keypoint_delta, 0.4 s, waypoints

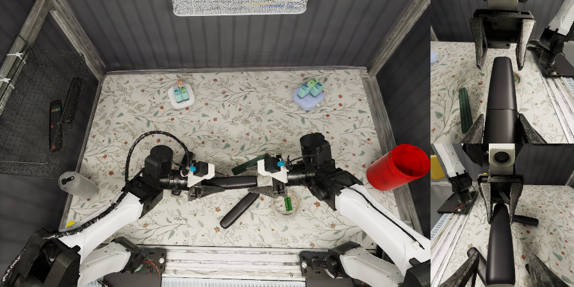R 59 683 211, -95 30 1, 1 -2 100, 55. L -31 702 207, 96 28 1, 1 0 -100, 35. Camera 868, -6 90 43, 100 6 0

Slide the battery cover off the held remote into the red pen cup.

R497503500502499489499502498 L500500499499501536500501466
